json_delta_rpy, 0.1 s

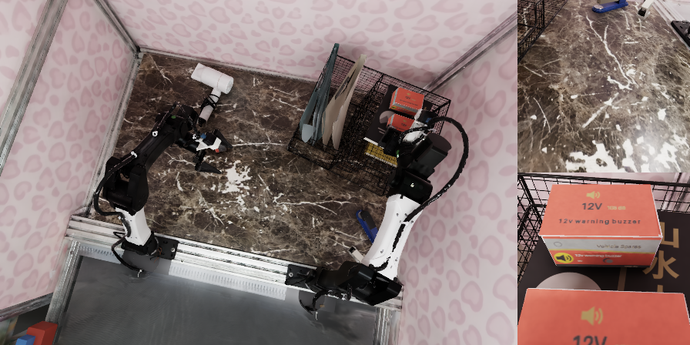R 500 -433 272, 80 -8 -59, -10 -99 0, 81. L 345 91 126, -21 -93 -31, -97 15 19, 96. Camera 159 -73 1068, 17 4 -98, 20 -98 0

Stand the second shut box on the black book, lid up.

{"right": {"position": {"x": -2.2, "y": 1.2, "z": 0.1}, "grip": 0.73}}
